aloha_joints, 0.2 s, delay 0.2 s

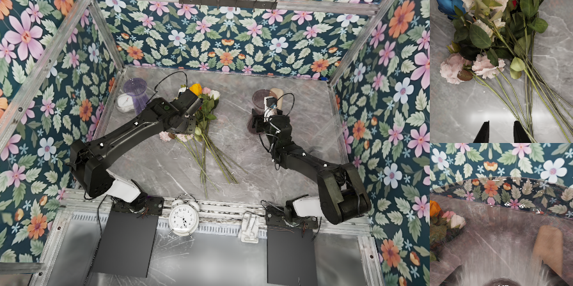R joints 25 77 30 33 8 1, 382 -162 187, 94 26 -24, 27 -96 3, 71. L joints -38 81 74 -62 -15 -37, 271 140 191, 42 -1 -91, 0 -100 1, 24. Camera -183 -6 946, 46 3 -89, 8 -100 1
[-0.671, 1.418, 1.290, -1.088, -0.259, -0.644, 0.26, 0.429, 1.347, 0.529, 0.579, 0.147, 0.022, 0.75]

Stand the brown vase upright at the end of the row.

[-0.675, 1.417, 1.297, -1.113, -0.269, -0.654, 0.25, 0.311, 1.227, 0.464, 0.597, 0.251, 0.055, 0.31]
